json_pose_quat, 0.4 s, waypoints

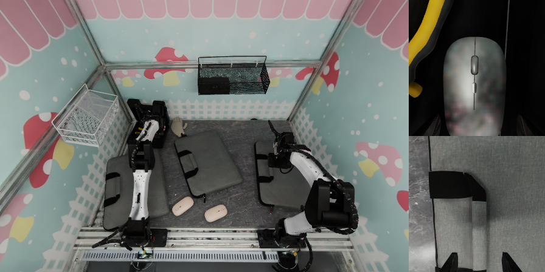R 329 -327 103, 32 -4 -95, -12 -99 0, 42. L 642 342 46, 56 20 -80, 83 -9 56, 72. Camera -124 34 883, 63 1 -77, 1 -100 0
{"right": {"position": [0.329, -0.327, 0.103], "rotation": [0.012, 0.985, -0.059, 0.161], "gripper": 0.042}, "left": {"position": [0.642, 0.342, 0.046], "rotation": [0.131, 0.679, 0.663, 0.286], "gripper": 0.072}}

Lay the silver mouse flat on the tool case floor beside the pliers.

{"right": {"position": [0.328, -0.327, 0.102], "rotation": [0.009, 0.985, -0.058, 0.162]}, "left": {"position": [0.644, 0.345, 0.039], "rotation": [0.134, 0.680, 0.664, 0.280], "gripper": 0.053}}
